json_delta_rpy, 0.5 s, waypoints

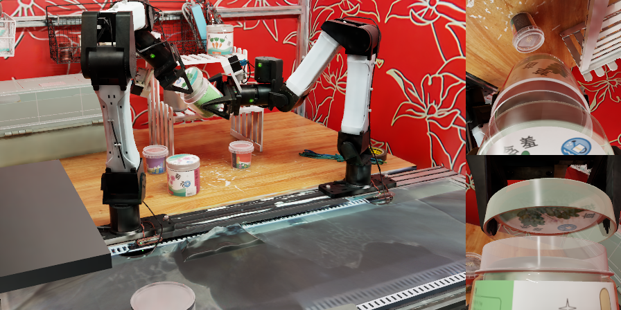R 252 21 219, 16 99 3, 92 -16 36, 81. L 245 72 267, 15 -72 -68, 92 -16 36, 83. Camera -1078 549 550, 86 -40 -33, -42 -91 0

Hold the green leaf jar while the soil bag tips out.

{"right": {"position": {"x": 16.9, "y": -10.0, "z": 0.9}, "rotation": {"roll": 2.2, "pitch": 17.0, "yaw": -4.2}, "grip": 0.77}, "left": {"position": {"x": -2.7, "y": 15.0, "z": 7.6}, "rotation": {"roll": 0.0, "pitch": 0.1, "yaw": 0.2}, "grip": 0.77}}
